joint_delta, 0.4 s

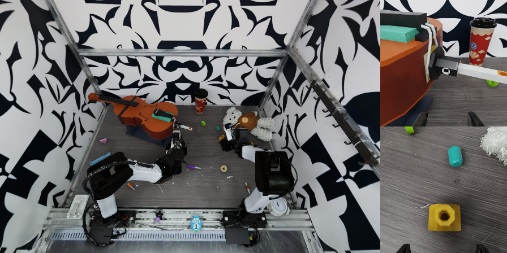R joints 1 95 44 4 -13 -14, 406 -262 56, 66 23 -71, 33 -94 0, 54. L joints -57 105 47 48 -56 -8, 352 17 166, 99 0 -11, 0 -100 -1, 33. Camera -137 -39 897, 61 -1 -79, 0 -100 1

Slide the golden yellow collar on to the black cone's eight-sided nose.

R510565516553509508501 L500500500500500500501
